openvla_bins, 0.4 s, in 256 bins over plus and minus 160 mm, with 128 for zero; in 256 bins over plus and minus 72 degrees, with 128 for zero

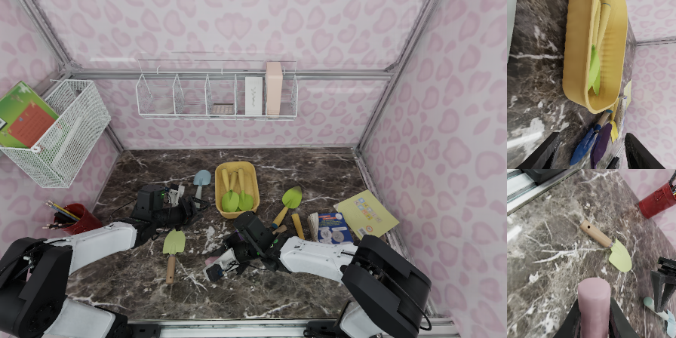R -114 268 689, -81 38 45, -41 -91 3, 24. L -172 142 785, 72 -3 69, 51 -65 -56, 61. Camera 803, 0 -64 -77

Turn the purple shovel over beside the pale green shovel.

160 111 111 177 94 142 0 152 163 81 124 181 136 188
